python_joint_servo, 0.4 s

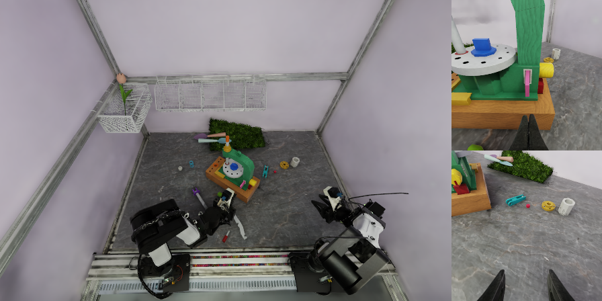R joints -53 62 28 -45 -65 -81, 219 -349 123, 78 45 -43, 52 -85 5, 42. L joints -63 96 15 72 -22 -3, 249 18 112, 79 -59 -17, -59 -80 1, 0. Camera -113 59 888, 63 -1 -78, -2 -100 0
right.servo_j([-0.922, 1.084, 0.495, -0.785, -1.128, -1.411])
right.gripper.move(0.042)
left.servo_j([-1.096, 1.678, 0.268, 1.251, -0.383, -0.050])
left.gripper.move(0.000)

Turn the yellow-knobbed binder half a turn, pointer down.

right.servo_j([-0.967, 1.159, 0.555, -0.882, -1.158, -1.494])
right.gripper.move(0.043)
left.servo_j([-1.100, 1.700, 0.261, 1.268, -0.389, -0.061])
